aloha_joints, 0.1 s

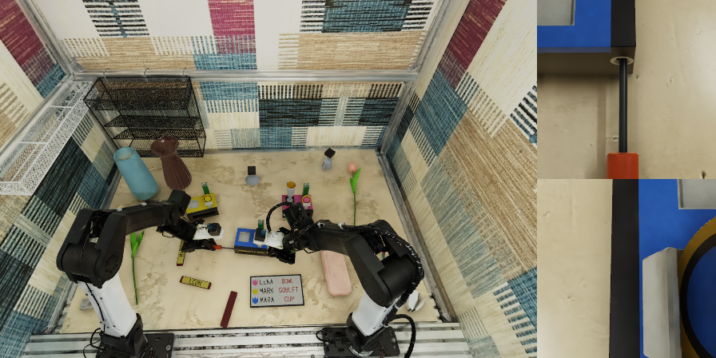R joints 29 96 44 -12 -29 -47, 260 -70 29, 8 61 -79, 99 -15 -1, 12. L joints -13 107 59 -37 39 84, 289 127 29, -10 -63 -77, -99 15 1, 13. Camera -116 -60 887, 62 -1 -78, -3 -100 -1
[-0.231, 1.874, 1.029, -0.642, 0.684, 1.463, 0.14, 0.509, 1.675, 0.763, -0.206, -0.513, -0.813, 0.13]

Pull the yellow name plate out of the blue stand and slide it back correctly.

[-0.240, 1.871, 1.024, -0.623, 0.680, 1.449, 0.00, 0.508, 1.678, 0.766, -0.204, -0.510, -0.808, 0.14]
